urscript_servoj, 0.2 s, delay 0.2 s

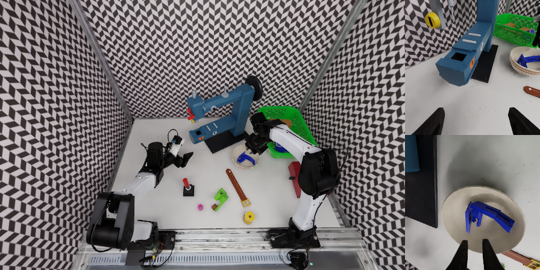R joints 17 108 89 -57 -7 66, 387 -167 119, 18 17 -97, -73 -64 -25, 20. L joints -8 77 34 20 32 15, 364 164 170, 69 -63 -35, -68 -74 -1, 74. Camera -120 72 884, 63 1 -78, -1 -100 -2
servoj([0.2971, 1.8838, 1.5566, -0.9982, -0.1144, 1.1529]) # right
rq_move(198) # right
servoj([-0.1416, 1.3517, 0.5918, 0.3433, 0.5574, 0.2548]) # left
rq_move(46) # left

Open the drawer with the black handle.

servoj([0.2131, 1.7371, 1.4278, -1.0996, -0.0455, 1.2892]) # right
rq_move(45) # left
